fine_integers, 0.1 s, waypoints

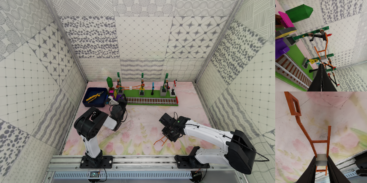R 147 -162 65, 12 6 -99, -68 -72 -12, 28. L 415 151 179, 99 -9 5, -7 -28 96, 0. Camera -135 44 878, 64 0 -76, 0 -100 0
14745,-16201,6501,-28265,11256,-1395,2809,41454,15123,17921,14035,9511,13766,0

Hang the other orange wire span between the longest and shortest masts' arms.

19403,-15070,9629,-25940,12338,-3961,0,40791,16322,19435,14983,6061,14423,0
